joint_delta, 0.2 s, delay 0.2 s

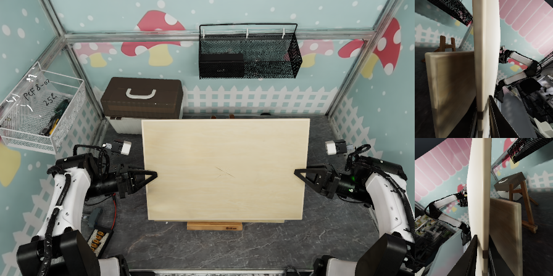R joints -22 74 60 -87 -89 -66, 233 -215 303, 36 93 -2, 75 -30 -58, 16. L joints 16 75 61 -89 86 68, 229 197 291, 28 -96 -7, -76 -27 59, 16. Camera -122 44 880, 64 0 -77, 0 -100 0

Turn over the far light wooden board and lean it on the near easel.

R496504434518600255495 L525488437538431711494
